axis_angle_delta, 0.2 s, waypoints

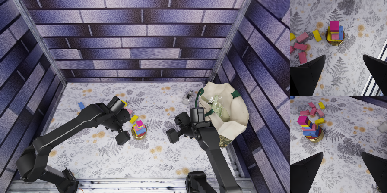R 249 -235 173, 54 33 -78, 50 -87 -2, 82. L 235 40 183, 19 -36 -91, -89 -46 0, 80. Camera -129 -65 888, 64 0 -77, -1 -100 0

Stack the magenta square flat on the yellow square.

done
